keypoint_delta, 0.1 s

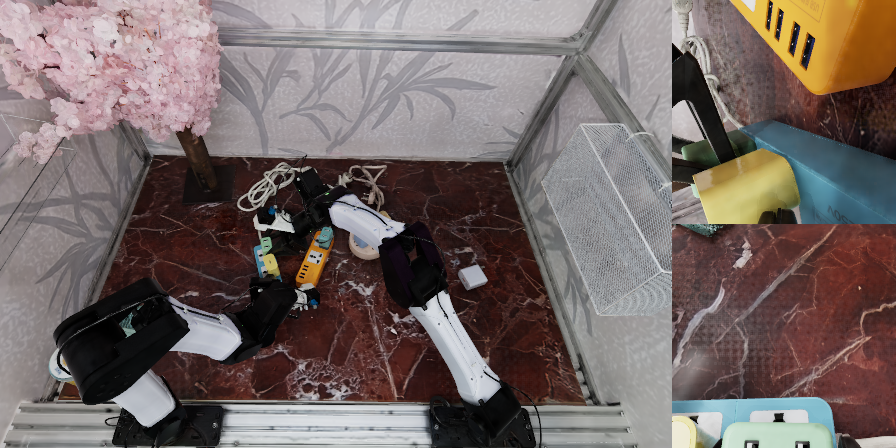R -147 795 485, -80 55 -24, -29 1 96, 47. L -135 801 398, -4 49 87, 2 87 -48, 0. Camera 854, 2 82 57, 100 -2 0

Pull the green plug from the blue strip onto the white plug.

R500500500501500496498501504 L500500500500500500500500500
